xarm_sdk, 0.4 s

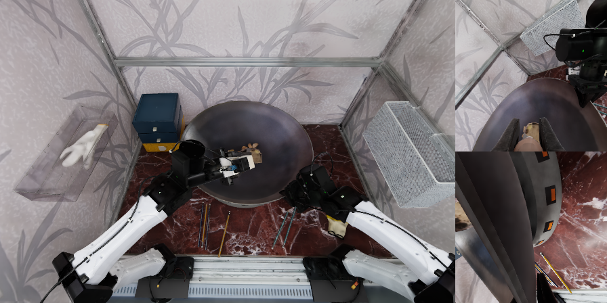R 225 -127 164, 43 46 -78, -70 -37 -61, 6. L 227 19 388, 43 -88 -18, -76 -25 -59, 19. Camera -117 70 881, 60 1 -80, 1 -100 -1
right.set_servo_cartesian([225.4, -127.2, 163.6, -141.9, 9.8, -55.0])
right.set_gripper_position(55)
left.set_servo_cartesian([227.3, 18.8, 387.9, -106.7, -51.7, -140.7])
left.set_gripper_position(184)

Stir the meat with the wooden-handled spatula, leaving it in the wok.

right.set_servo_cartesian([225.5, -127.3, 163.6, -141.9, 9.8, -55.0])
right.set_gripper_position(0)
left.set_servo_cartesian([246.3, 17.4, 405.5, -95.8, -46.2, -149.3])
left.set_gripper_position(0)
